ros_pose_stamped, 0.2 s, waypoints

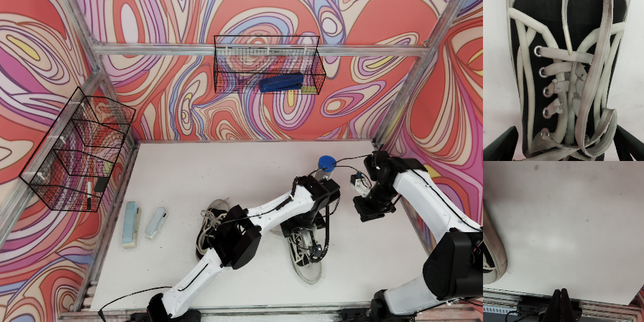R 260 -301 147, -1 0 -100, 17 -99 -1, 0. L 263 -110 63, 3 0 -100, -24 97 -1, 93. Camera -132 95 884, 65 -2 -76, -2 -100 0
right_pose: {position: {x: 0.2599, y: -0.3014, z: 0.1468}, orientation: {x: -0.997, y: -0.083, z: 0.003, w: 0.002}}
right_gripper: {position: 0.0000}
left_pose: {position: {x: 0.2629, y: -0.1100, z: 0.0629}, orientation: {x: -0.120, y: 0.993, z: -0.004, w: 0.015}}
left_gripper: {position: 0.0926}

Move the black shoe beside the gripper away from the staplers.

right_pose: {position: {x: 0.2597, y: -0.3014, z: 0.1470}, orientation: {x: -0.997, y: -0.083, z: 0.003, w: 0.002}}
left_pose: {position: {x: 0.2571, y: -0.1080, z: 0.0539}, orientation: {x: -0.116, y: 0.993, z: 0.011, w: 0.000}}
left_gripper: {position: 0.0932}
